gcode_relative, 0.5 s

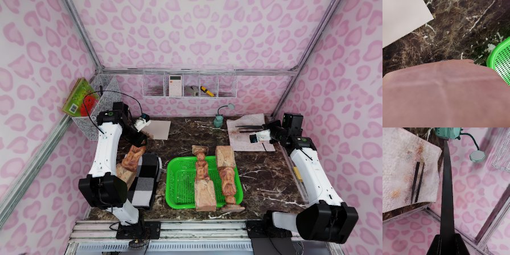R 395 -315 277, 81 9 -57, 52 31 79, 15. L 340 299 249, 27 -22 -94, -55 -83 4, 52. Camera -119 52 889, 65 0 -76, -1 -100 -1

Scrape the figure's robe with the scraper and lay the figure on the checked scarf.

T1 G91 G1 X0.0 Y0.0 Z0.0 A0.0 B0.0 C0.0 S0.0
T2 G91 G1 X-62.3 Y-11.9 Z-23.9 A4.7 B3.0 C-19.3 S13.6
